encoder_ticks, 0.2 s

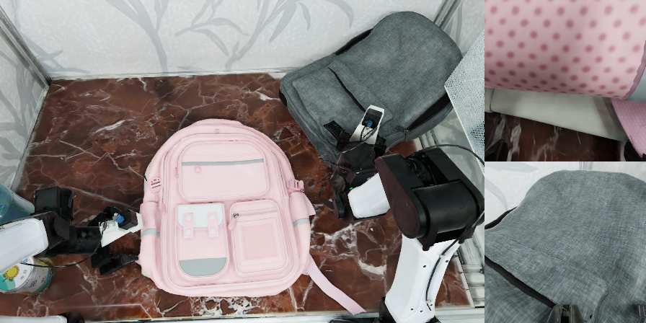R joints 9 118 37 80 40 -3, 452 -344 127, 85 -53 -2, -53 -85 7, 8. L joints 12 87 30 -28 41 83, 220 235 22, 18 -63 -76, -96 -28 1, 88. Camera -7 -26 789, 48 0 -87, -4 -100 -2
2150,3390,2474,2959,2507,2011,8,2181,3036,2387,1727,2510,2990,88

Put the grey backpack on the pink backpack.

2187,3293,2479,2825,2554,2090,0,2181,3036,2387,1727,2510,2990,88
